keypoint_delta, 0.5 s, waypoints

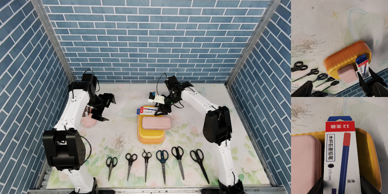R 79 785 551, -60 80 -4, 6 9 99, 47. L -171 695 483, 41 89 20, 32 -35 88, 87. Camera 887, 1 77 64, 100 -2 0

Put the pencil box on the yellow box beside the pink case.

R496520511489494518487485507 L500500500502498504498501496
